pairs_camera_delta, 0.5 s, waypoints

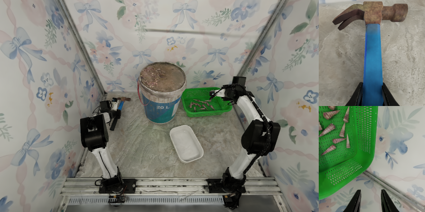R 443 -102 920, 5 -20 98, -10 -97 -20, 30. L -323 49 1036, 11 -9 99, 99 11 -10, 25. Camera 884, 1 -63 -78

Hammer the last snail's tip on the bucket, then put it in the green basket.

R: position x=+0 y=+2 z=+2 rotation rx=-0.4 ry=+0.0 rz=+0.0 grip=+1 | L: position x=+0 y=+22 z=+23 rotation rx=-0.7 ry=+0.0 rz=-0.1 grip=+31
